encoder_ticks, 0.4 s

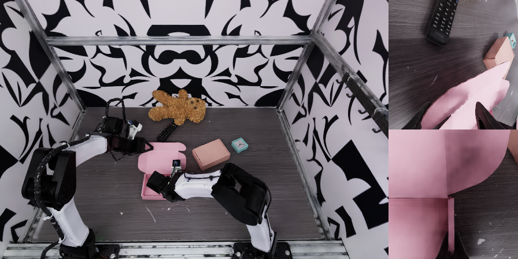R joints 62 113 67 -30 27 59, 254 4 23, 50 -3 -86, -2 -100 2, 5. L joints -9 105 66 -20 35 -11, 406 146 91, 31 -63 -71, -23 -78 58, 57. Camera -120 -52 878, 63 -2 -78, -1 -100 1
2752,3334,2813,1706,2360,2724,5,1946,3246,2801,1824,2449,1925,57

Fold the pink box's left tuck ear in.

2752,3333,2814,1712,2362,2725,0,1897,3196,2825,1760,2319,1893,54
